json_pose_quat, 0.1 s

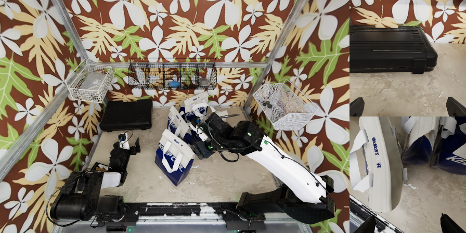R 203 -87 306, 40 28 -87, 57 -82 0, 75. L 349 294 125, 98 0 -20, 1 -100 3, 94. Camera -97 26 839, 66 0 -75, -1 -100 -1
{"right": {"position": [0.203, -0.087, 0.306], "rotation": [0.076, -0.923, -0.291, -0.242], "gripper": 0.075}, "left": {"position": [0.349, 0.294, 0.125], "rotation": [0.010, 0.775, 0.012, 0.632], "gripper": 0.094}}

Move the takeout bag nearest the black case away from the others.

{"right": {"position": [0.210, -0.049, 0.309], "rotation": [0.081, -0.912, -0.329, -0.230], "gripper": 0.076}}
